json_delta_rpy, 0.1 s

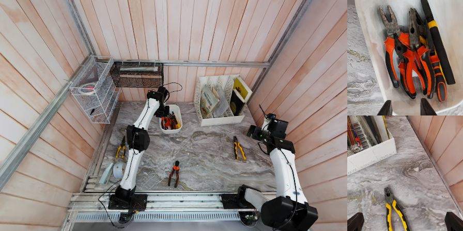R 303 -417 225, 68 -27 -68, -37 -93 0, 90. L 494 127 128, 21 -14 -97, -8 -99 13, 29. Camera -121 73 892, 63 -1 -78, -1 -100 1

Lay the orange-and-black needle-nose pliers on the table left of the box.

{"left": {"position": {"x": 0.1, "y": -0.2, "z": 0.3}, "rotation": {"roll": 0.0, "pitch": -0.3, "yaw": 0.0}, "grip": 0.30}}
